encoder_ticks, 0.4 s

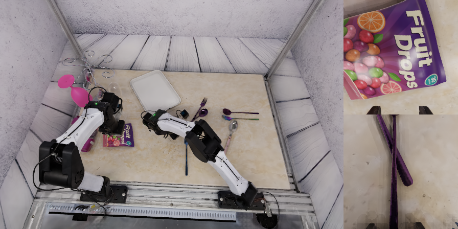R joints 53 144 114 -73 40 108, 344 -28 19, 41 -54 -74, -78 -63 2, 33. L joints -6 85 60 -60 0 -1, 263 278 101, 8 -1 -100, -9 -100 0, 31. Camera -114 -2 927, 51 2 -86, 5 -100 0
2654,3684,3342,1213,2507,3272,33,1976,3015,2731,1362,2050,2038,31

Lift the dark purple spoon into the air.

2656,3699,3320,1238,2546,3279,33,1976,3016,2731,1362,2050,2038,32
